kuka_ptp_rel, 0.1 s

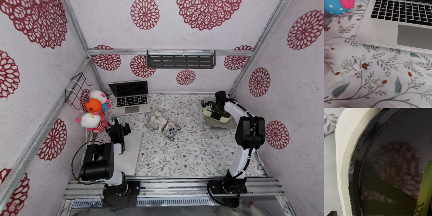R joints -1 116 91 -42 11 -63, 474 -341 91, 39 -20 -90, 78 -44 44, 79. L joints 6 87 21 38 -9 -8, 371 371 78, 87 24 -44, 29 -96 5, 93. Camera -138 91 892, 64 -2 -77, -2 -100 1

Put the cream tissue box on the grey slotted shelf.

R: GRIP(77.1)
